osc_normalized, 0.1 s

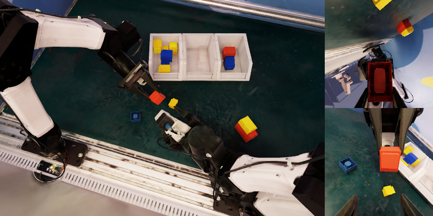R 170 -25 98, 61 71 -35, 78 -46 43, 58. L 215 45 131, -35 -85 -39, 73 -51 46, 31. Camera -87 -78 699, 42 13 -90, 28 -96 -1

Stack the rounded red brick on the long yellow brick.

[0.000, -0.005, -0.004, -0.009, -0.004, 0.001, -0.20, 0.000, 0.000, 0.000, 0.000, 0.000, 0.000, 1.00]
